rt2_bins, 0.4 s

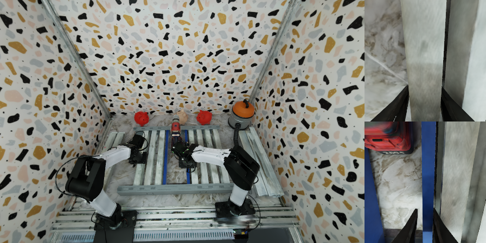R 251 -79 52, 27 2 -96, -6 -100 -3, 29. L 312 208 31, 25 -1 -97, -7 -100 0, 52. Camera -144 -22 891, 67 -5 -74, -9 -100 -1

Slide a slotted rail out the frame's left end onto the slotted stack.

0 125 121 125 119 133 128 255 127 129 128 129 129 129 255
